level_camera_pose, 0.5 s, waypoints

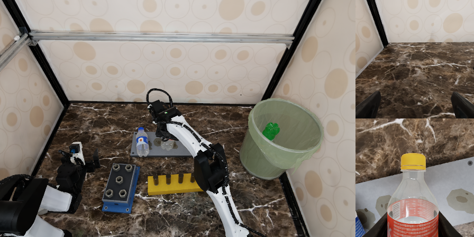R -15 791 577, 9 91 41, 98 0 -22, 58. L -383 781 467, -13 20 97, 99 7 11, 95. Camera 881, 2 76 65, 100 -3 0
R496698394509591541598500478058 L404695367487520597599507511095

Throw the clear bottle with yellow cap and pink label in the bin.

R518668390515585550596498473056
